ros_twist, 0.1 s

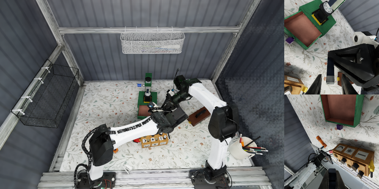R 340 -76 177, -16 70 -69, -22 -71 -67, 12. L 291 -76 200, 76 -9 -64, 43 -67 60, 31. Camera -122 54 880, 63 -1 -77, -2 -100 -1

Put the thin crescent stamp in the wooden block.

right_twist: {linear: {x: 0.000, y: 0.000, z: 0.000}, angular: {x: 0.00, y: 0.00, z: 0.00}}
right_gripper: {position: 0.000}
left_twist: {linear: {x: 0.007, y: 0.002, z: -0.006}, angular: {x: 0.00, y: 0.00, z: 0.00}}
left_gripper: {position: 0.032}
